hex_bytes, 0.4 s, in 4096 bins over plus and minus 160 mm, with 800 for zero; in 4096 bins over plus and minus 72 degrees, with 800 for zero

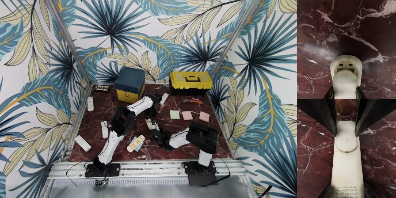R 77 887 378, -28 60 75, 93 -1 36, 44. L 46 860 456, -2 100 -3, 93 3 35, 28. Camera 901, 4 80 60, 100 -5 0

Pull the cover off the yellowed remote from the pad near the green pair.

7FE7F37FA800800800FFF8028008067F38037FAC60
